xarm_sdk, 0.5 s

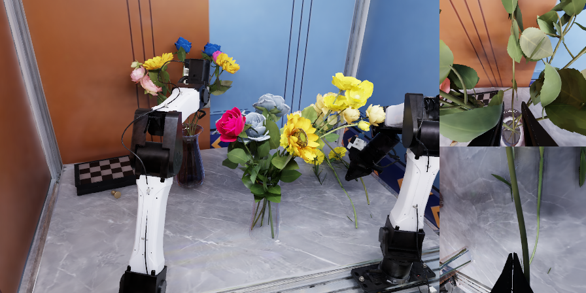R 317 -362 94, 30 34 -89, -19 -89 -40, 3. L 567 106 307, 93 0 -38, -1 -100 -2, 29. Camera -512 271 721, 85 -21 -48, -24 -97 0
right.set_servo_cartesian([317.4, -362.2, 94.2, -155.7, -11.8, -17.5])
right.set_gripper_position(26)
left.set_servo_cartesian([566.8, 106.0, 306.5, -177.1, -67.9, -3.1])
left.set_gripper_position(259)

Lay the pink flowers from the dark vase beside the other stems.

right.set_servo_cartesian([317.5, -338.0, 39.5, -148.6, -10.9, -15.6])
right.set_gripper_position(0)
left.set_gripper_position(268)
